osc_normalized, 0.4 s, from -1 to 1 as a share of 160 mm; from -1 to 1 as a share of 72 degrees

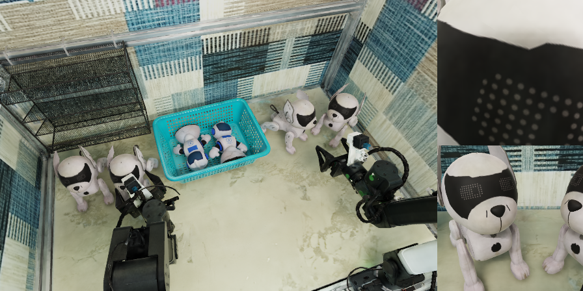R 373 -308 137, 100 4 -9, 3 -100 -6, 92. L 462 305 101, 94 33 -5, 33 -94 9, 92. Camera 35 182 823, 54 -19 -82, -32 -95 1

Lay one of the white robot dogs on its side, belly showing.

[0.000, 0.000, 0.000, 0.000, 0.000, 0.000, -1.00, 0.024, 0.009, -0.003, 0.000, 0.003, 0.001, -1.00]
